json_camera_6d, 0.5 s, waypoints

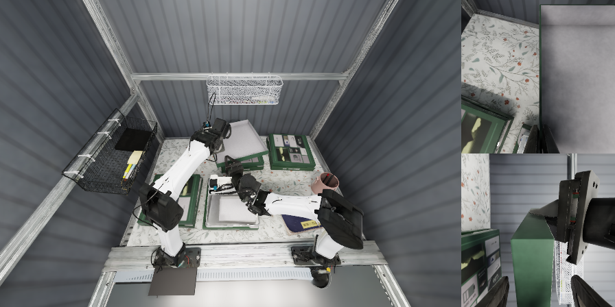R -13 41 669, -43 -71 57, 0 -63 -78, 61. L -99 -28 728, -20 2 98, 95 -24 20, 2. Camera 798, -1 -63 -78
{"right": {"position": [-0.013, 0.041, 0.669], "rotation": [-0.904, 0.333, -0.268, 0.001, -0.626, -0.780], "gripper": 0.061}, "left": {"position": [-0.099, -0.028, 0.728], "rotation": [-0.245, -0.969, -0.027, 0.949, -0.245, 0.200], "gripper": 0.002}}

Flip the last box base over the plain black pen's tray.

{"right": {"position": [-0.014, 0.043, 0.671], "rotation": [-0.903, 0.332, -0.274, 0.002, -0.634, -0.773], "gripper": 0.062}, "left": {"position": [-0.099, -0.028, 0.728], "rotation": [-0.245, -0.969, -0.027, 0.949, -0.245, 0.200], "gripper": 0.000}}
